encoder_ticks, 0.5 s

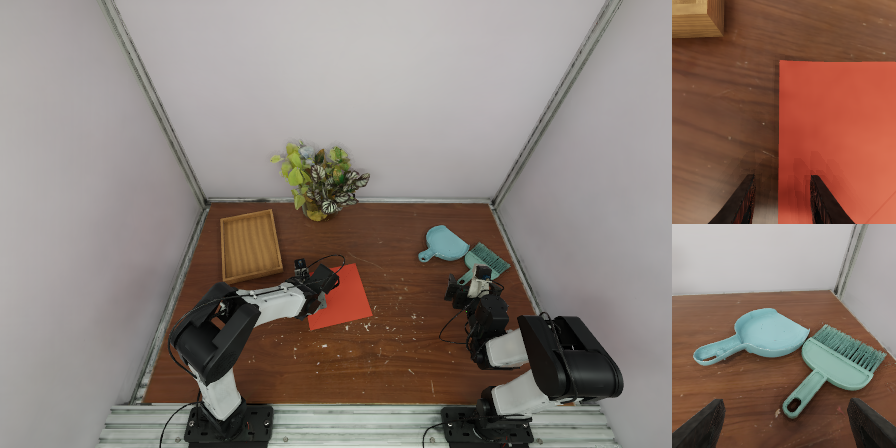R joints -1 90 9 66 8 2, 347 -334 93, 95 -15 -28, -15 -99 2, 88. L joints -38 101 52 -21 -25 -47, 324 145 24, 49 15 -86, 24 -97 -2, 40. Camera -107 52 893, 64 0 -77, 0 -100 0
2040,3072,2146,2801,2136,2071,88,1616,3197,2639,1810,1766,1516,40

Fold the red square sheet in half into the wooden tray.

2040,3072,2146,2801,2136,2071,88,1615,3227,2615,1866,1759,1513,39
